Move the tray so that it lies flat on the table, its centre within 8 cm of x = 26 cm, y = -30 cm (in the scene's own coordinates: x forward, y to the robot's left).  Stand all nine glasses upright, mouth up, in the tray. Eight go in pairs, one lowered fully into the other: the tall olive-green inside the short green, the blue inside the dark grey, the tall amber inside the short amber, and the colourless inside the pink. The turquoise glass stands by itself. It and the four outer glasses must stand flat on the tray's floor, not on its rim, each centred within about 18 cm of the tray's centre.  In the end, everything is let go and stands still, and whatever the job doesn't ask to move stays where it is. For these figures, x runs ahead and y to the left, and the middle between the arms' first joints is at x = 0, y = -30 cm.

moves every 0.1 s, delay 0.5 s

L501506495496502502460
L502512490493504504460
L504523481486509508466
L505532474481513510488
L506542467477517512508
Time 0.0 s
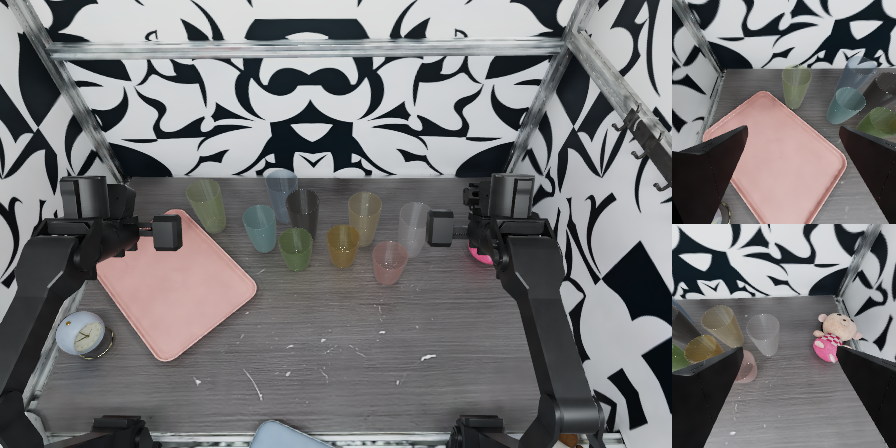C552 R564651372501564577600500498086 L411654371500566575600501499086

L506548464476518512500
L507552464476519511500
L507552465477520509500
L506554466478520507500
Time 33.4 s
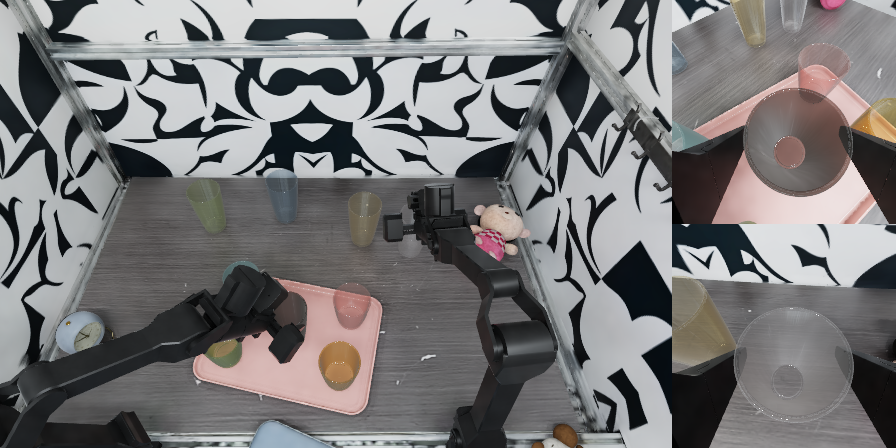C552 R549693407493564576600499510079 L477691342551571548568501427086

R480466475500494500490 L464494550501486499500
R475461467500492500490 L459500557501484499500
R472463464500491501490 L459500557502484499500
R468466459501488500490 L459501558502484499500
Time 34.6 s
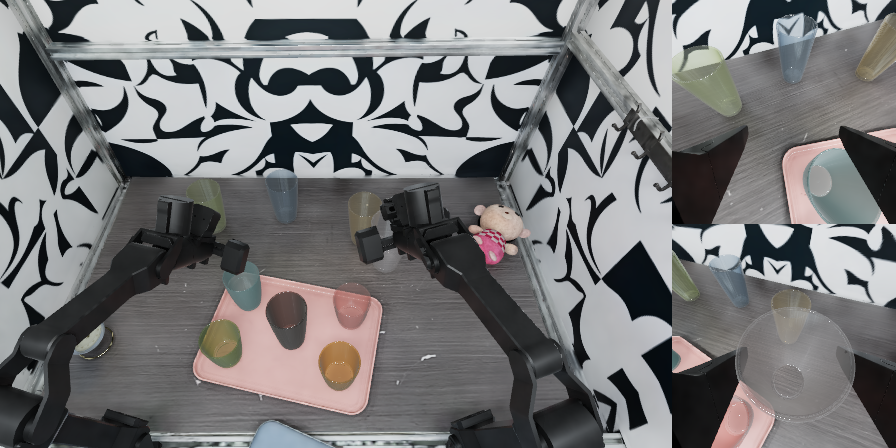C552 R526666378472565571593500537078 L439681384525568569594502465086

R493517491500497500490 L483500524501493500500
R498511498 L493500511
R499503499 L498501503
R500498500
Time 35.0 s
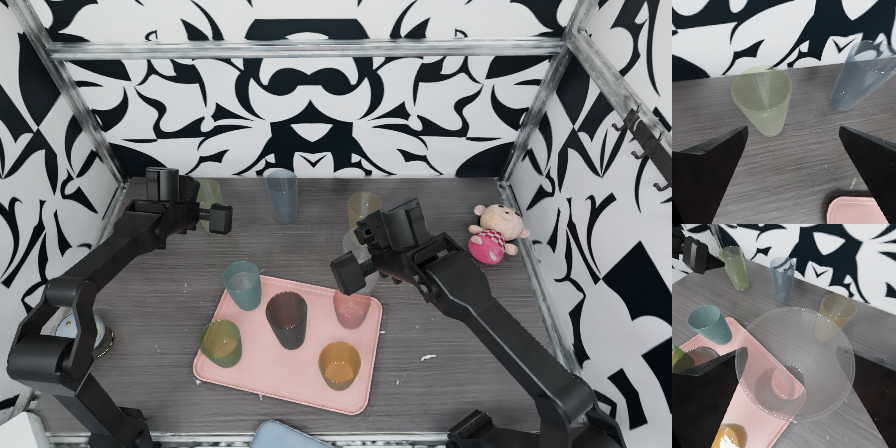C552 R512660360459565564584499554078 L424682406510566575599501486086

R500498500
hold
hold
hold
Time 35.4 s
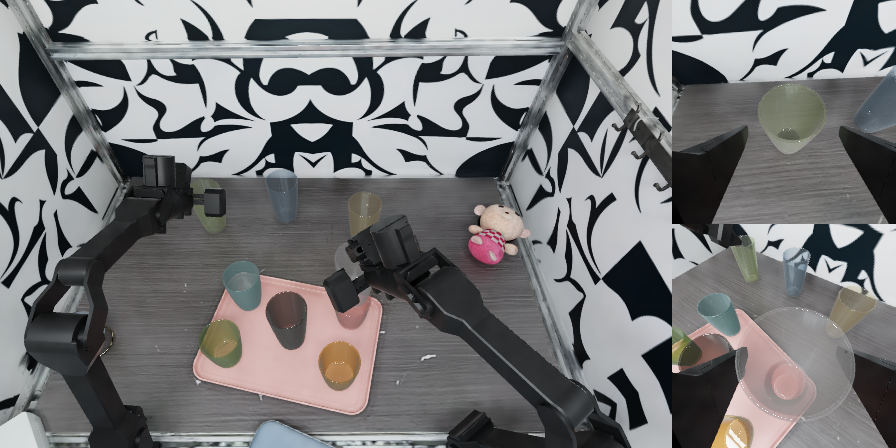C552 R509665356456565562582499558078 L418682414503565576600502495086

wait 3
R500507501 L500506502
R498516502 L500513505
R498527502 L500520511
R498535501 L501523515
R499539501 L502517518
R500540501 L501510520
R500533501 L501505519
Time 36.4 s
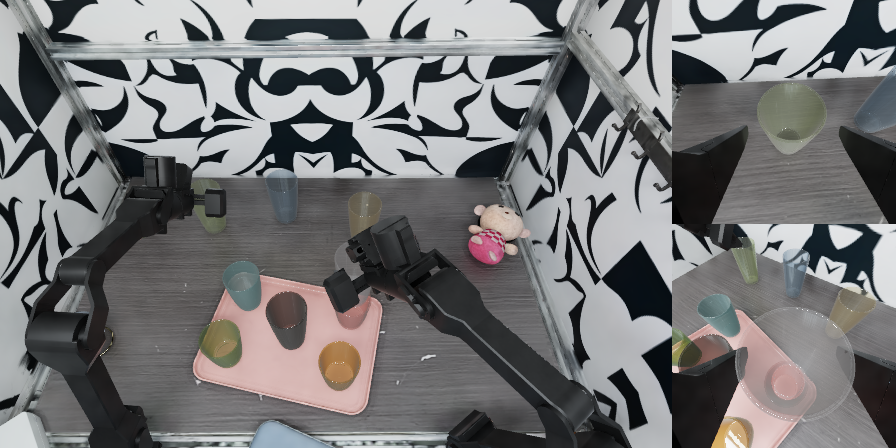C552 R509666356456564563582499558078 L418684414503565576600502495086

R500528500 L501502517
R500519500 L500501509500500500480
R500514500 L500499503500500500480
R500507500500500500514 L500499500500500500488
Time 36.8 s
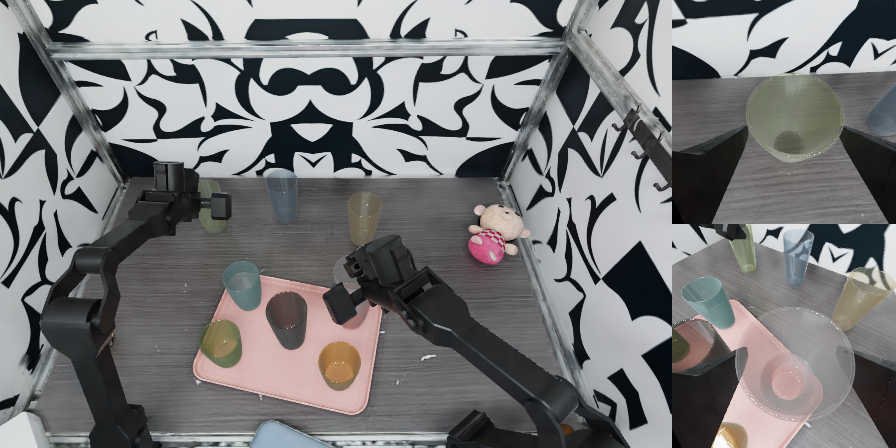C552 R509679357456564563582499558078 L418692420503565576600502495086

R500502500500500500508 L501499501500501500490
R500501500500500500508 L499492494500500500481
L499485488500500500481
R505499494 L499473476501500500481
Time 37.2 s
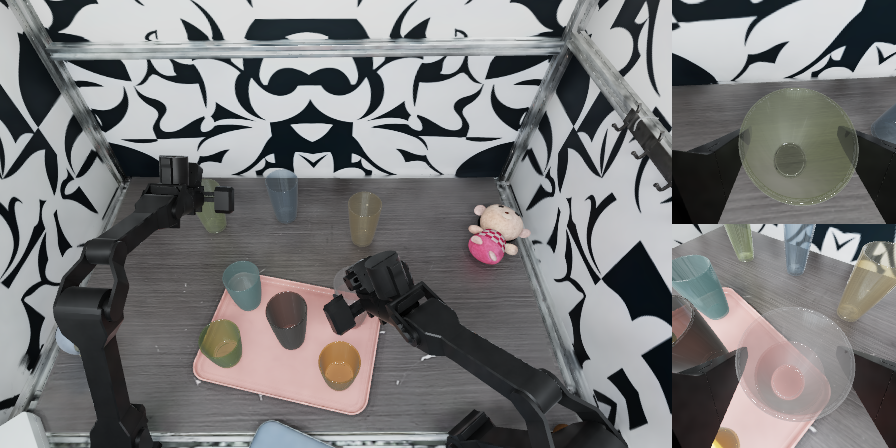C552 R509689357456564563582499558078 L418693425503565576600502495078

R510498487 L499465467
R511487483 L500465455500501500490
R512479483 L503469447500503500490
R510475501500502500500 L506478439499504500490
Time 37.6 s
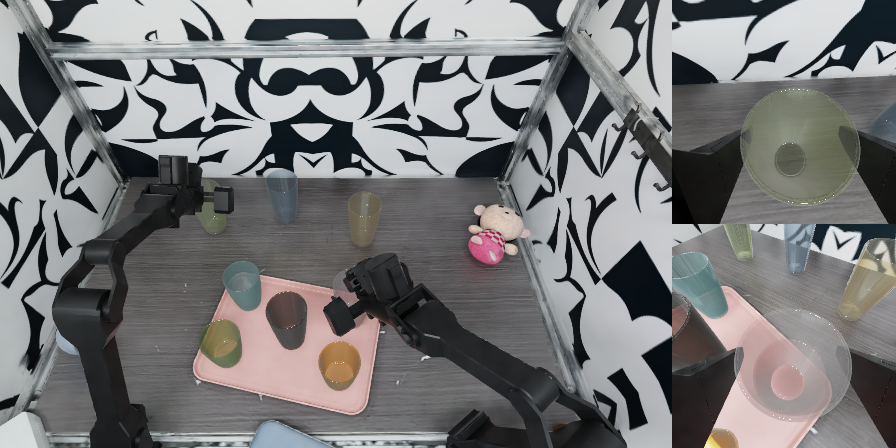C552 R509689357456564563582499558086 L418692424503566575600502495077

R508478517500504500500 L508482436500505500490
R509484539500507500500 L510487432500506500490
R511489552500509500500 L511488430500506500490
R514494562500511500500 L514488430499507500490
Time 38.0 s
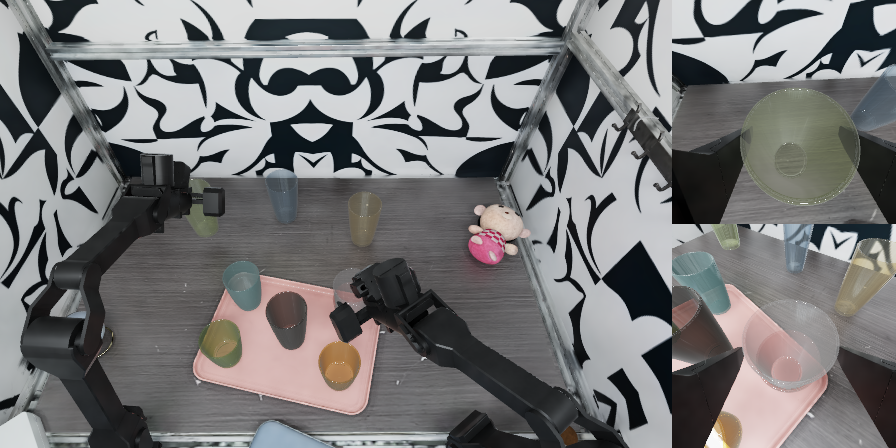C552 R512686352456564563582499558086 L418679409503565576600502494077

R513495564500510500500 L516487431499509500490
R512499563500510500500 L521485433500511500490
R512498562501510501500 L524484435500513500490
R506504556500508500500 L531481442500516500490
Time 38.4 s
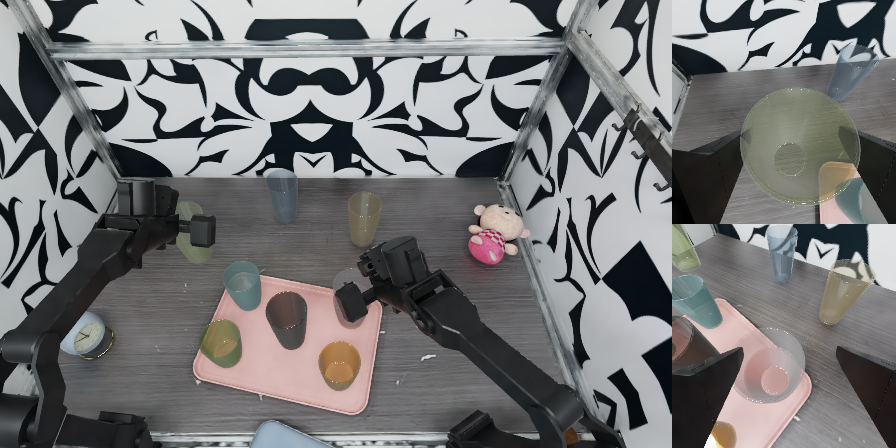C552 R516678361461564566586499551086 L422671383509565575599502487077

R504508551500507500500 L536481449500519500490
R499511535500504500500 L532490461500518499490
R497512522 L526501469500515499490
R498508509 L514513482500509500490
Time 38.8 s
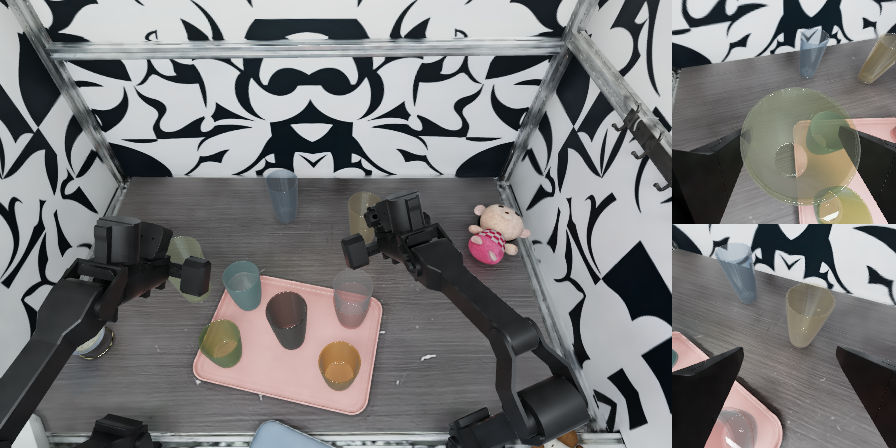C552 R521677387471564571592499539086 L429664356519566573596502473077

R499503503 L507518490500504500490
L501512498
L501503499
hold
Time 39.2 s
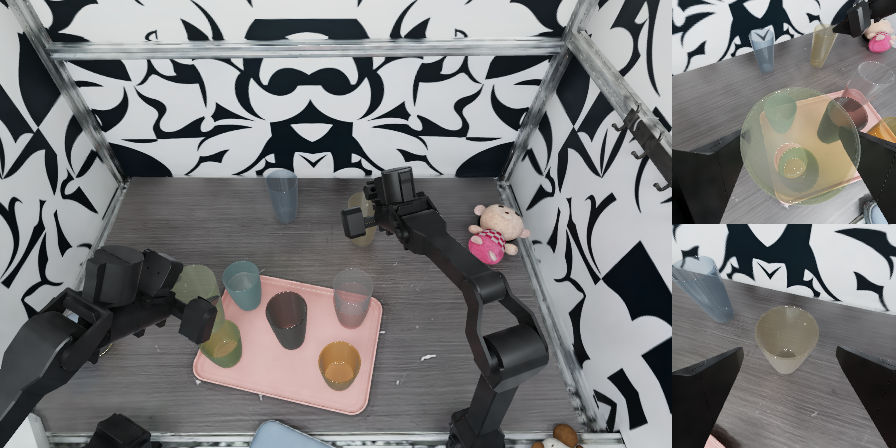C552 R522681404476564573595499531086 L442659338536566566587502451077

hold
hold
R499507500 L500506501
R498515501 L500514502
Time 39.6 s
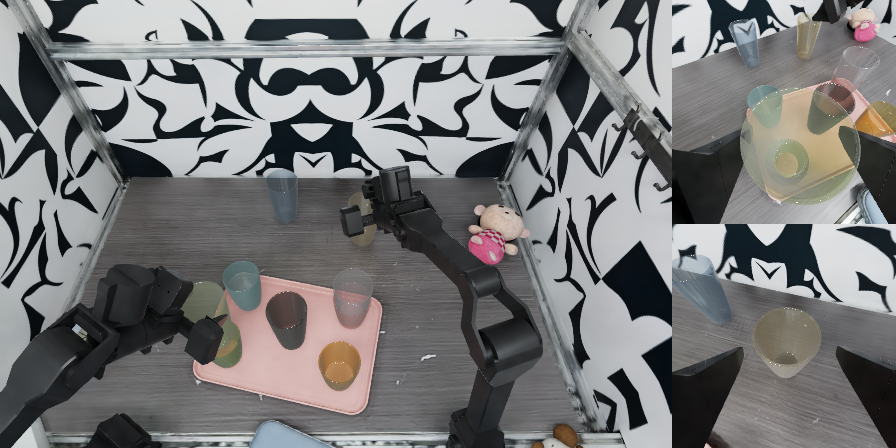C552 R522682406476564573595499531086 L445664334540566564584501446077

R497522506 L500526502
R496524512 L500533502
R495519517 L500537501
R494513519 L500538501
R495505517 L500531500
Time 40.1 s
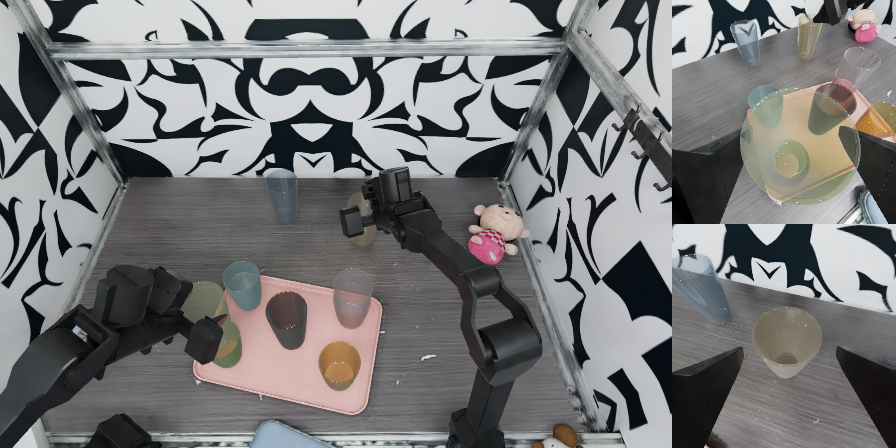C552 R522683406476564573595499531086 L445666334539566564585501447077

R495502515 L500525500
R498501509501500500480 L500517500
R500500503501500500480 L500513500
R501500500500500500487 L500506500500501500514
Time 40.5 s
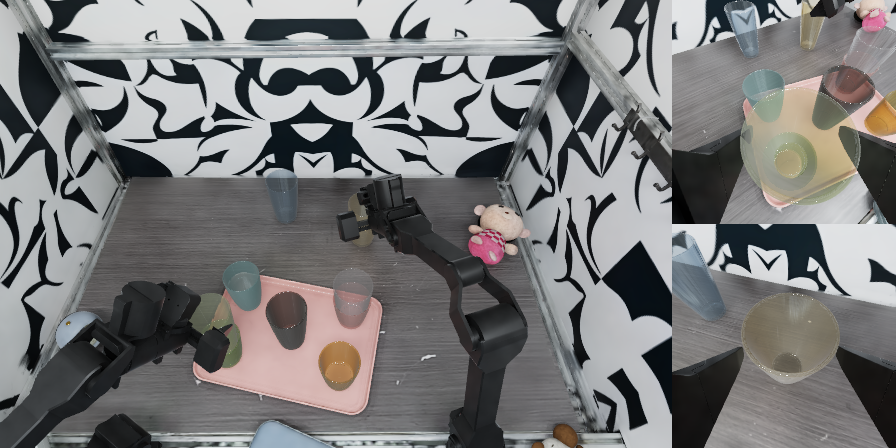C552 R520692410477565573595499531086 L444679334539566564585501447077

R500501499499500500488 L500501500501501500511
R499492496500500500479 L501500500500500500510
R499485492500499500479
R498470485500498500479 L495499493
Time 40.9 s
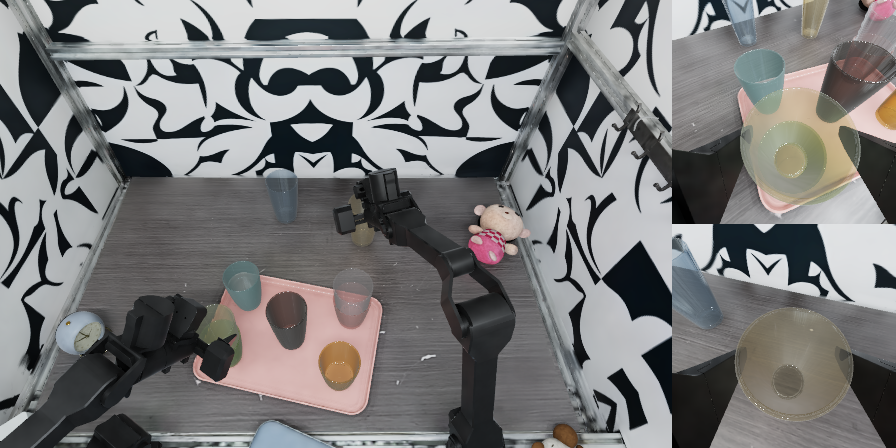C552 R518693415476564573595499531079 L444688334539566564585501447077

R496457481 L490497487
R496450478500498500490 L489488483
R496448476500497500490 L489479482
R497449473500496500490 L495476498
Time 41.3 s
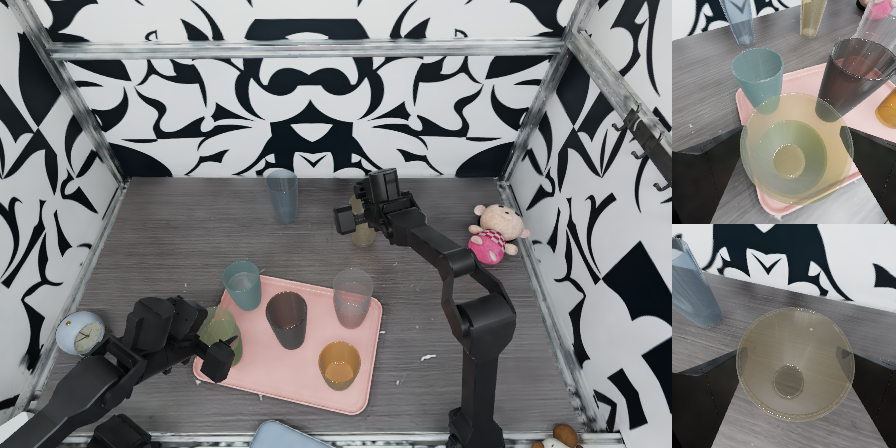C552 R518691414476564573595499531078 L445689334540565564584501446087

R496450470500496500490 L502480514500499501500
R494453464500495500490 L509486536501498500500
R493455459500493500490 L513493551501497500500
R491465450500491500490 L515499562500496500500
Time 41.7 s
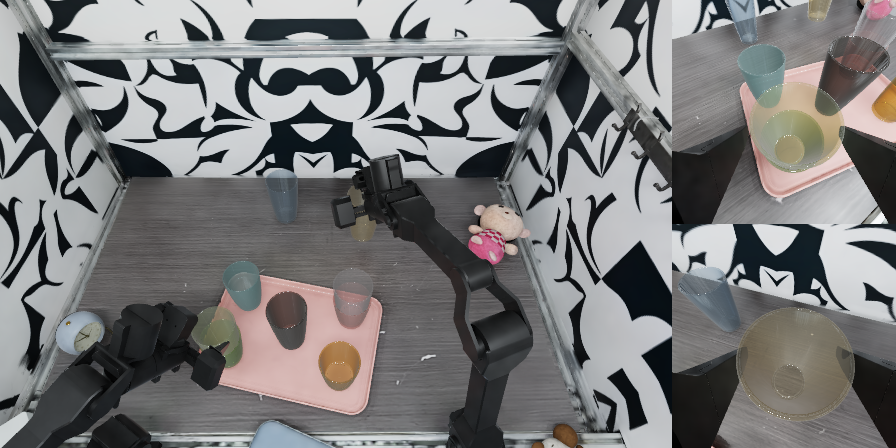C552 R517675407474564572594499534078 L441685329540566564585501447086

R490472443500489500490 L517502565500496500500
R489488438500487500490 L517502566501496500500
R488496435500485500490 L516503566500496500500
R488502433500485500490 L516502566500496500500
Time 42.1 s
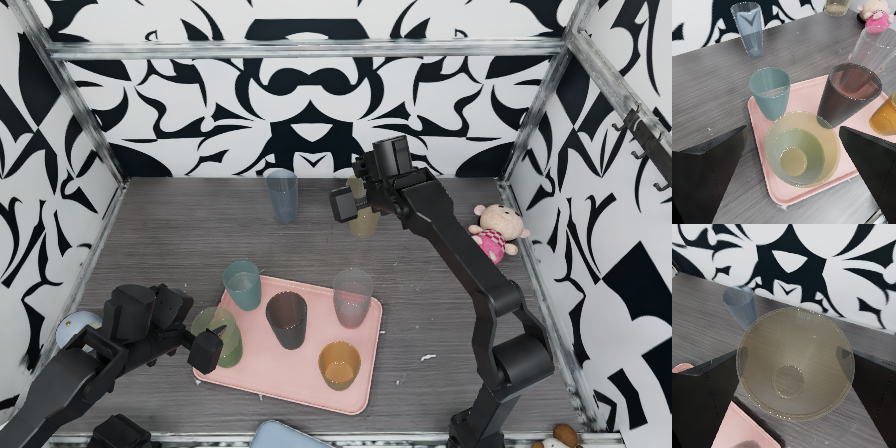C552 R515656395470565570592499539078 L442678338538565566586501449086

R488503433500485500490 L516501567500495500500
R488504434500485500490 L516501566500495500500
R489504435500485500490 L517501566500496500500
R491511440500486500490 L516501565501496500500
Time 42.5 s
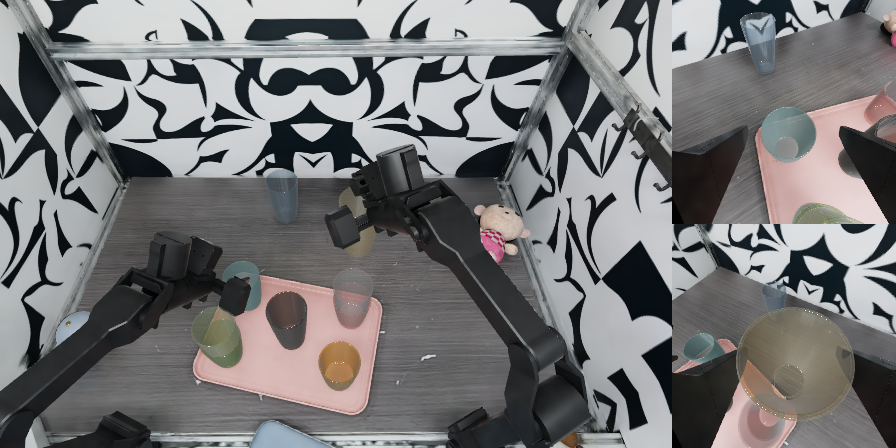C552 R510646372459564565584499554078 L449679363535565567588501453086

R491520444499487500490 L517501565501496500500
R493531460499490500490 L515501559500496500500
R495538472500493500490 L513500552500496499500
R498534486500496500490 L509502536
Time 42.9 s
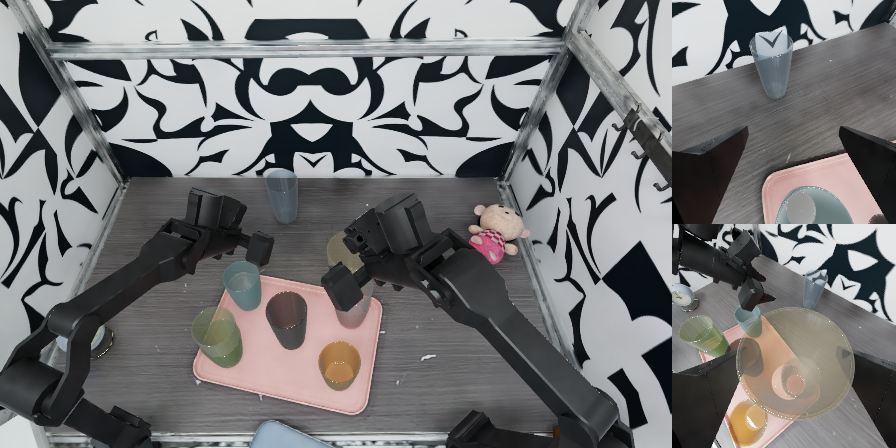C552 R505647345446564555571499570078 L455680390531566569591501458086

R498524492 L506501525
R500511497 L504501511
R500504498 L502501504
L501502500
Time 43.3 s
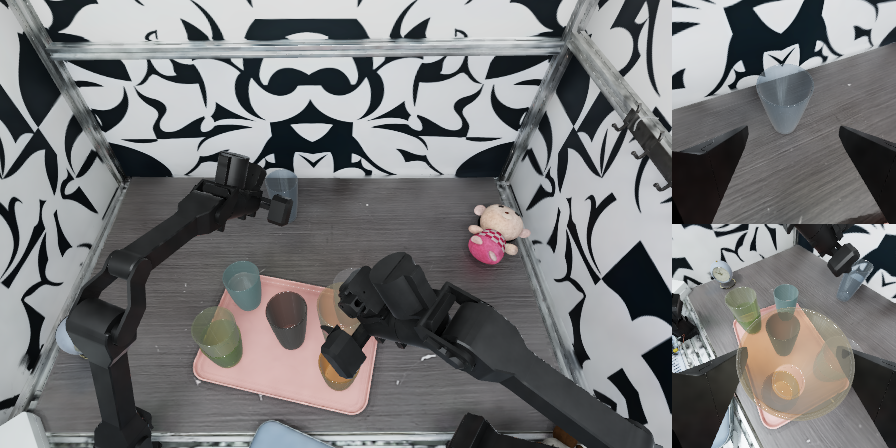C552 R502656325438565545558500581078 L461682415527565571593502463086

hold
hold
hold
R500506500 L503506502
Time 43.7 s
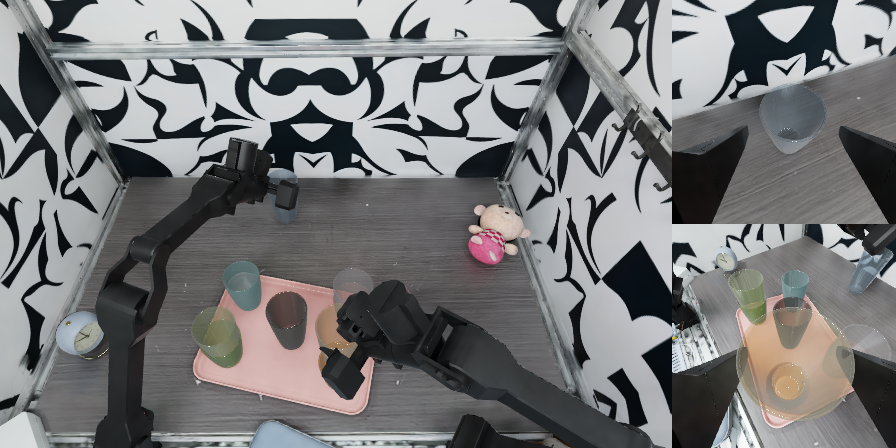C552 R501664322437565543556500583078 L463682424526565571594501465086

R500514501 L503514505
R500527500 L504522511
R499533500 L506525514
R499538500 L507519517
R499538500 L506512519
R499532501 L506505518
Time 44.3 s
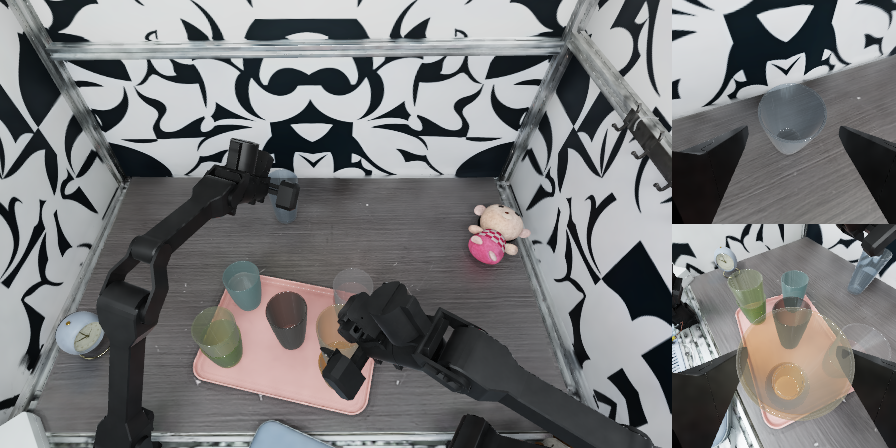C552 R501666322437564543556500583078 L463684424526565571594501465086

R499525500 L506502515
R500518500 L504501508500499500481
R500514500 L501500502500499500481
R500506500500499499514 L500500500500500500488
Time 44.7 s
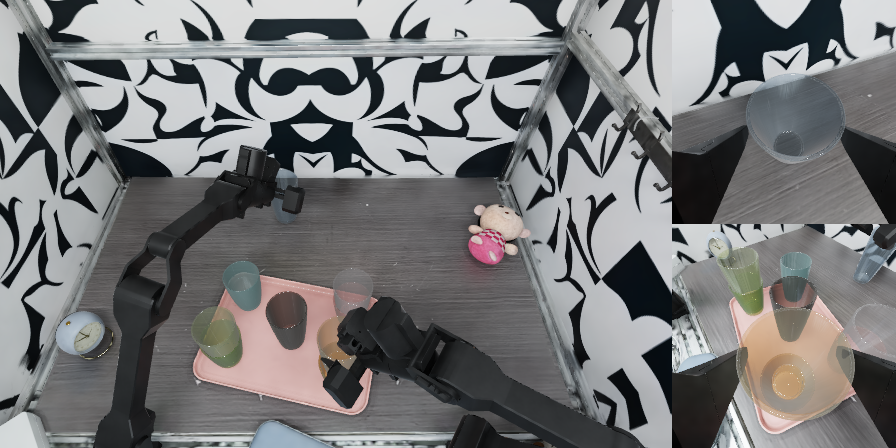C552 R501679322437564543556500583078 L466692430526565571594501465086

R500502500500499499509 L500501500500500500490
R500500499500500500508 L500493495500501500480
R500500499 L501488488500501500480
R506499496 L503476476500502500480
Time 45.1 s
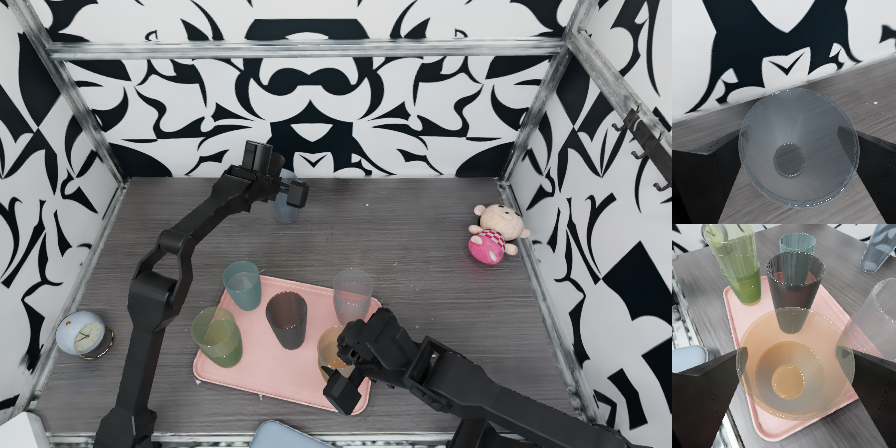C552 R501688322437564543556500583078 L467693435526565571594501465078

R512497492 L505466468500503500490
R516488489 L505462459500505500490
R517479488 L506463453500506500490
R512463491 L506468446500507500490
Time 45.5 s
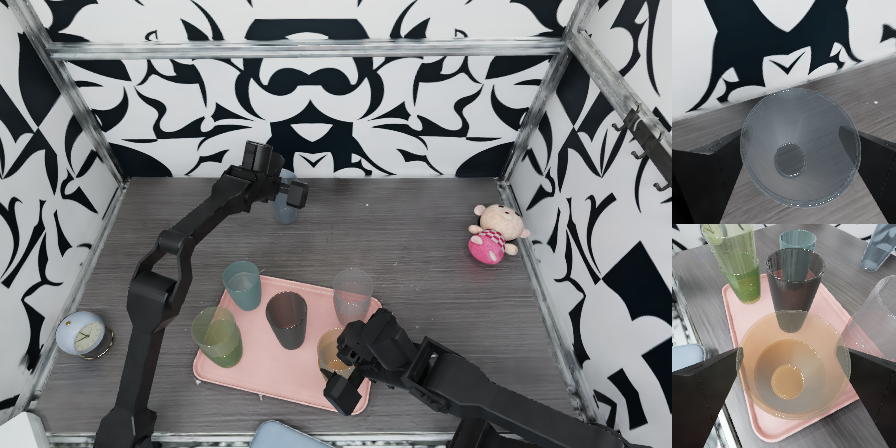C552 R501689322437564543556499583086 L467692433525566571594501465077

R507453494499499499500 L507470442500508501490
R504449497498500497500 L508472439500509500490
R504455498497500495500 L508473437500510500490
R502469498497500495500 L508473436500510500490
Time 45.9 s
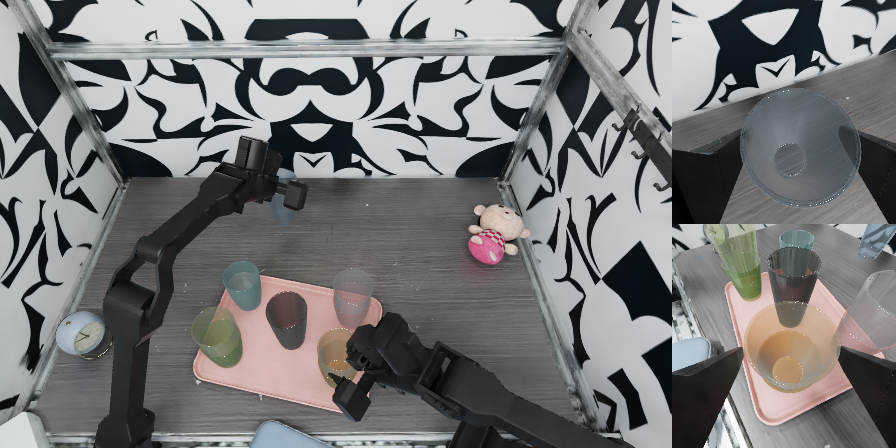C552 R506686319437564543556500583086 L469679420529566570592501461077

R501478499497500496500 L508474435500510500490
R500490500 L508474435500511500490
R500496500 L507474435500511500490
L507476437500510500490
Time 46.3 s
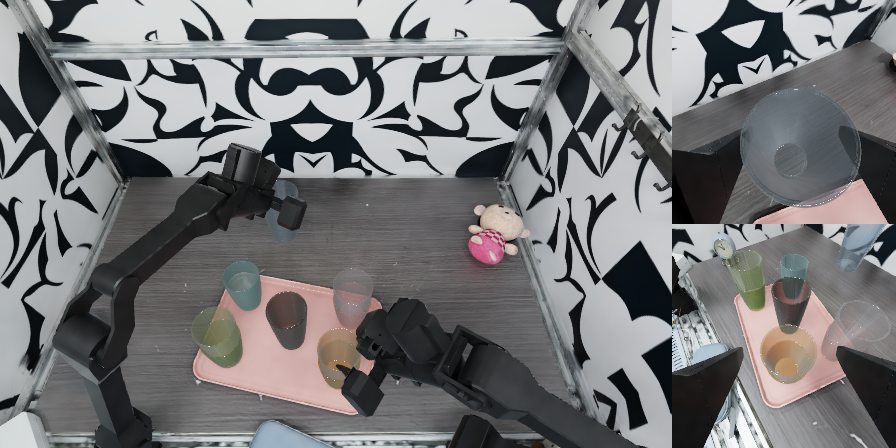C552 R508668317438567542556500583086 L472666397537566566587501451077

L508478437500510500490
L507489448500508500490
L505500459500507500490
L502512477500504500490
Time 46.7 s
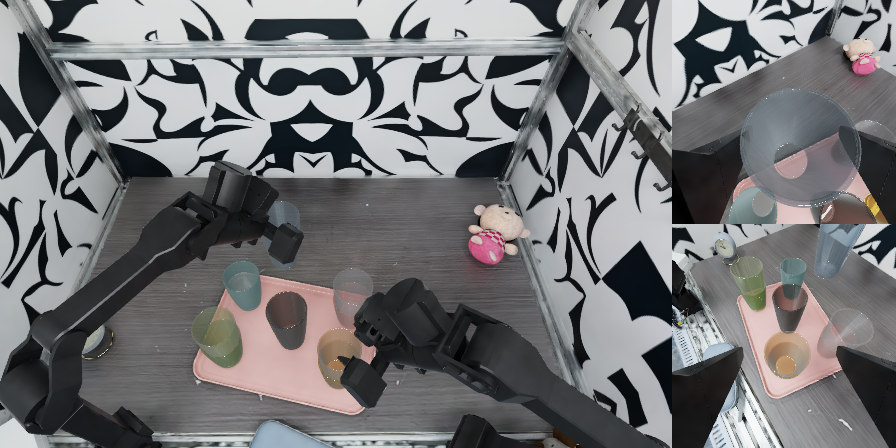C552 R509660317442571540556499583086 L476655371546566560579501438077

L501517489
L500512497
L499503500
hold
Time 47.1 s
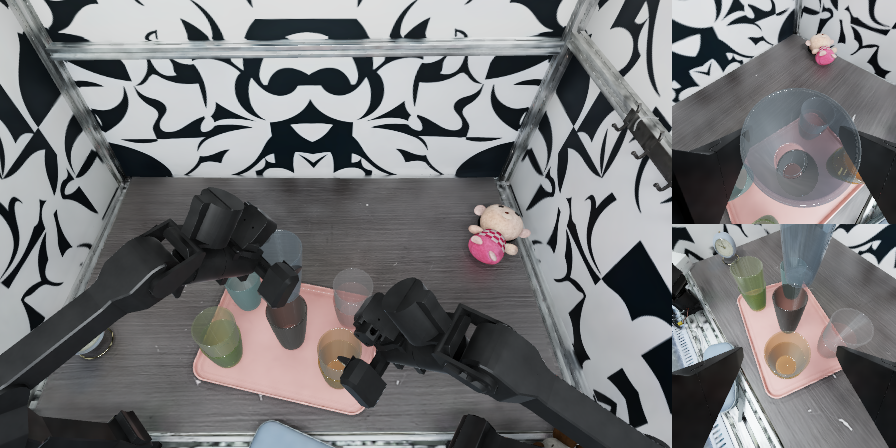C552 R509660317442571540556499583086 L479648348554566553570501428077

hold
hold
hold
hold
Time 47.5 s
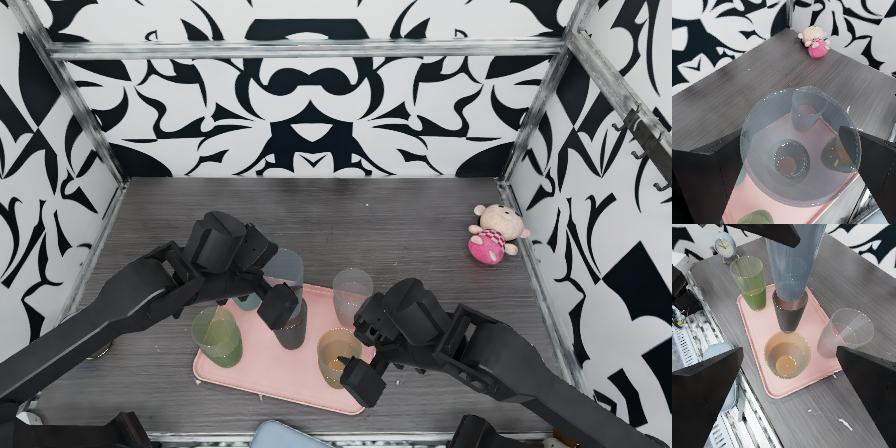C552 R509660317442571540556499583086 L479653344555566552568501426077

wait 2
L501508500
L501515501
L501527502
L501535502
L501539501
L501539500
L500533500
L500527500
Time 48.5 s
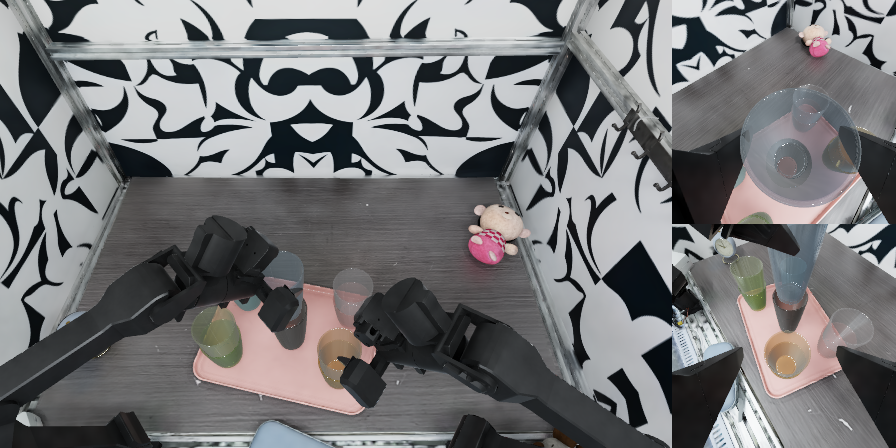C552 R509660317442571540556499583086 L479657344555565552568501427077

L500519500
L500514500
L500507500500500500514
L500503500500501501510
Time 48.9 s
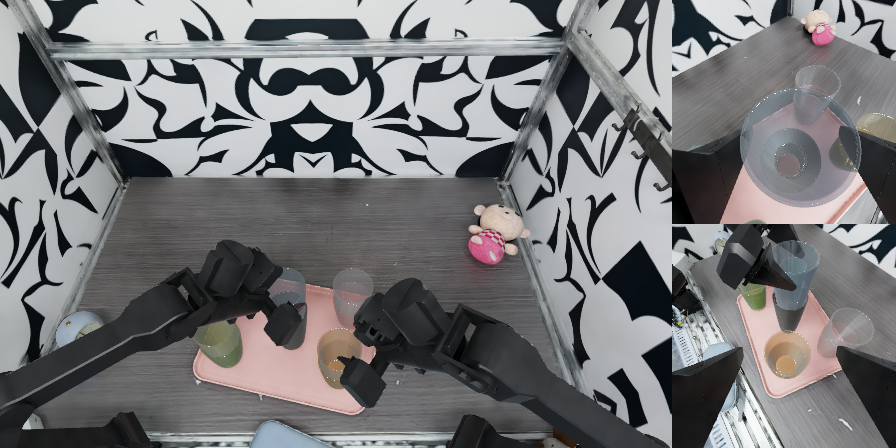C552 R509660317442571540556499583086 L479671344555565552568501427077

L500501500500500501510
hold
L495500495
L489498491
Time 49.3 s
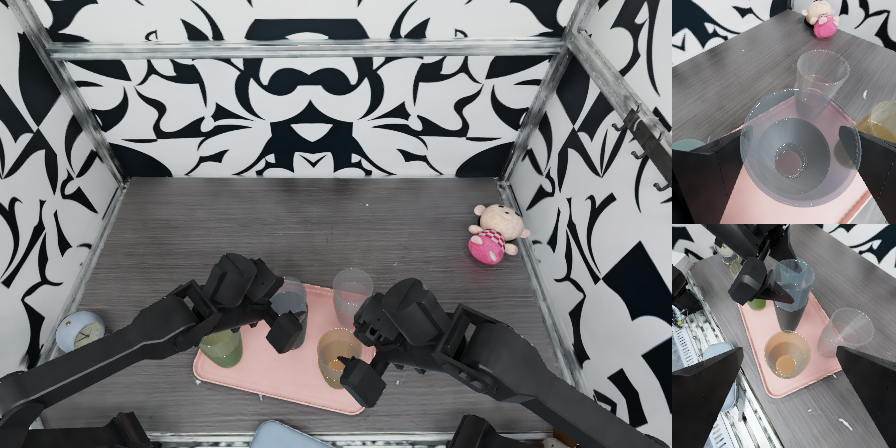C552 R509660317442571540556499583086 L479678344555565552568501427077

L482490484
L478483479
L474475476498500501500
L474469476497500502500
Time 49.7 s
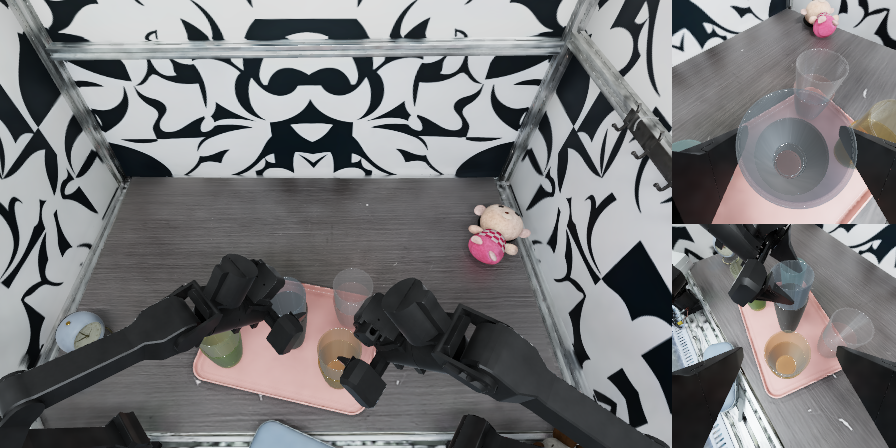C552 R509660317442571540556499583086 L479678344555565552568502426086

L473472474496500504500
L472478473496500505500
L478487479497500504500
L485491485498500502500
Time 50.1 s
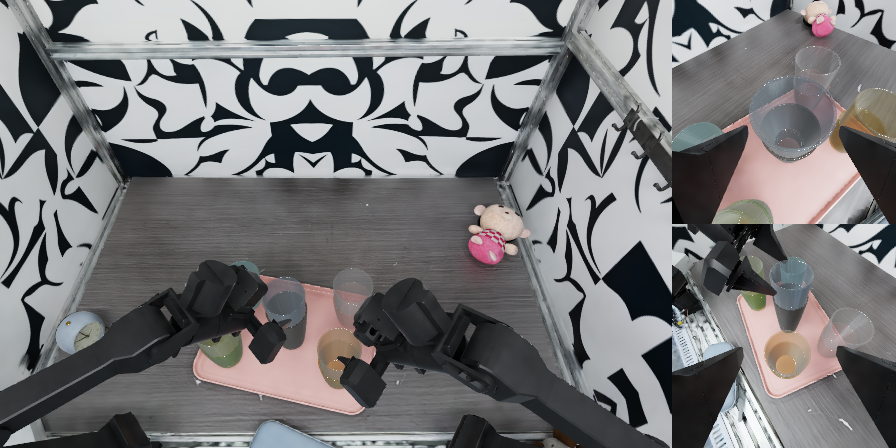C552 R509660317442571540556499583086 L472673337555566552568502427086

L493497494
L498498498
hold
hold
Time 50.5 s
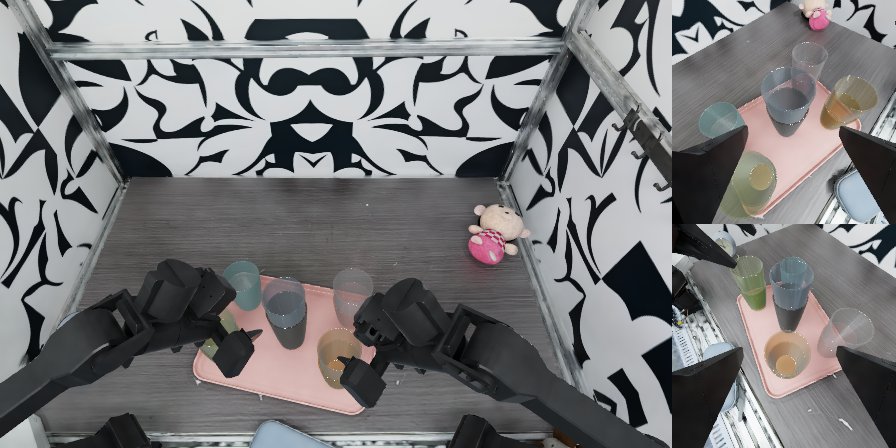C552 R509660317442571540556499583086 L462662327551571549568501426086

hold
hold
hold
hold
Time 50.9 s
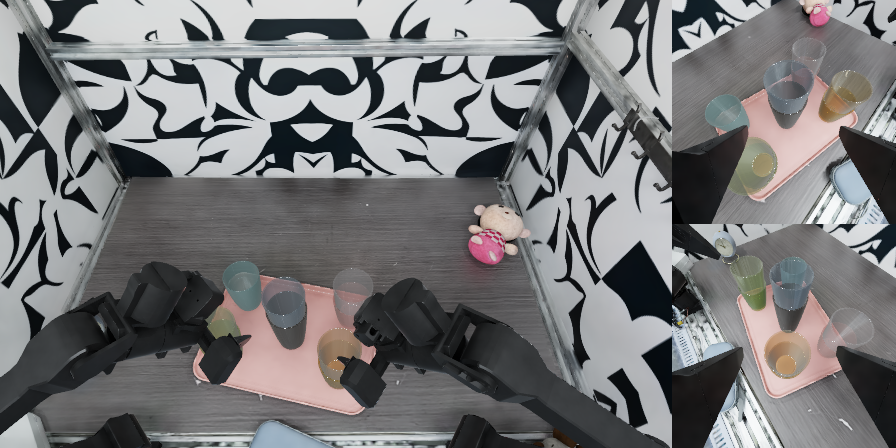C552 R509660317442571540556499583086 L459661325551572548568501427086

hold
hold
hold
hold
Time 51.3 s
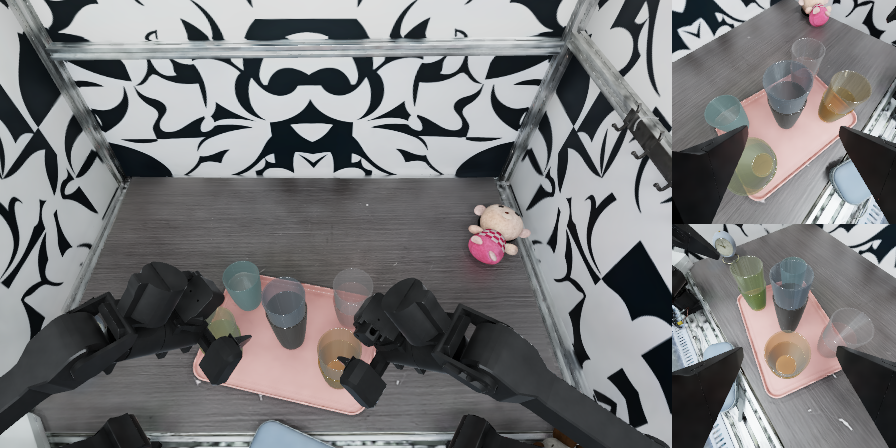C552 R509660317442571540556499583086 L459661325551572548568501426086

hold
hold
hold
hold
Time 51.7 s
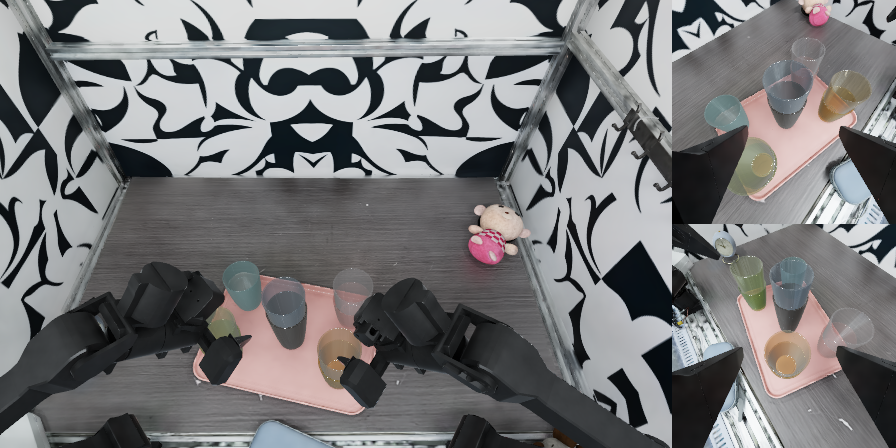C552 R509660317442571540556499583086 L459661325551572548568501426086

done
